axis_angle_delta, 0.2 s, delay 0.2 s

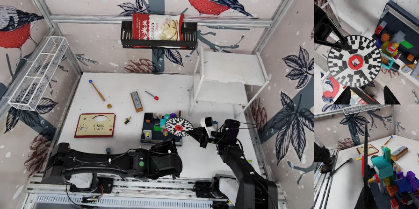R 224 -157 182, 24 97 -9, 95 -25 -21, 3. L 156 -60 222, 78 -33 -53, -9 78 -62, 45. Camera -108 -19 932, 54 2 -84, 4 -100 0

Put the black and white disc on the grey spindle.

right position: -0.6 3.4 -6.4; rotation: -0.70 -0.34 0.63 14.1; gripper: 0.0
left position: 0.0 0.0 0.0; rotation: -0.98 -0.12 0.17 0.1; gripper: 4.5
